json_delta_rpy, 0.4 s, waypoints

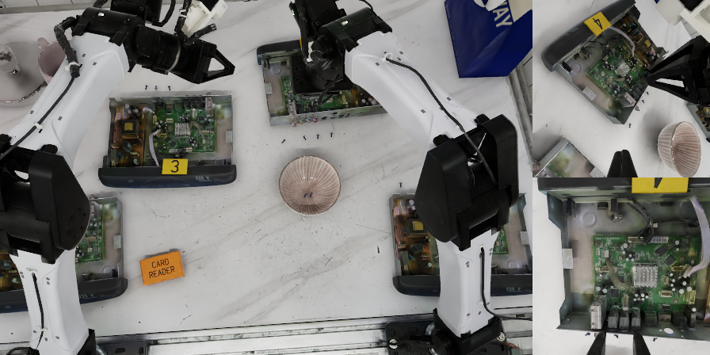R 457 -110 98, 26 10 -96, 6 -99 -9, 19. L 470 40 156, 10 -76 -65, -62 -55 55, 0. Camera 39 -1 833, 32 -2 -95, -7 -100 0

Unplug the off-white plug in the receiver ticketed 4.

{"right": {"position": {"x": -5.4, "y": -2.2, "z": 22.3}, "rotation": {"roll": 1.2, "pitch": -3.0, "yaw": 0.1}, "grip": 0.22}, "left": {"position": {"x": 0.1, "y": 0.1, "z": -0.1}, "rotation": {"roll": 0.1, "pitch": 0.1, "yaw": 0.3}}}
